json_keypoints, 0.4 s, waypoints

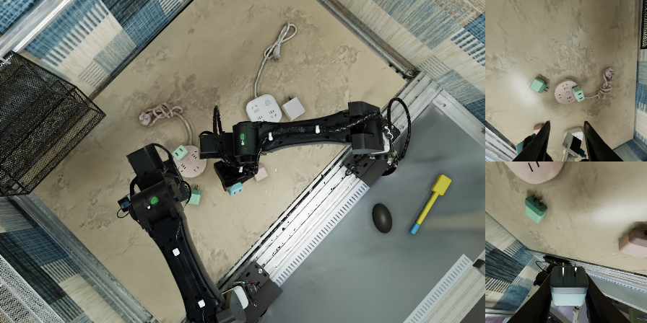R 239 79 119, -26 48 -83, -36 -85 -38, 39. L 361 173 201, 22 -6 -97, 91 -35 23, 46. Camera 212 63 1011, 6 -6 -100, -73 -68 0
{"right": {"points": [270.8, 20.7, 219.5, 249.7, 104.0, 130.7, 228.6, 53.5, 108.1]}, "left": {"points": [334.7, 180.2, 317.9, 390.8, 161.3, 208.5, 331.3, 184.5, 193.6]}}

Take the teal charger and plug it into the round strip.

{"right": {"points": [340.8, -2.5, 239.1, 309.4, 94.7, 175.3, 293.5, 83.9, 169.9]}, "left": {"points": [219.7, 155.5, 349.0, 289.3, 98.5, 263.0, 261.4, 149.5, 231.9]}}
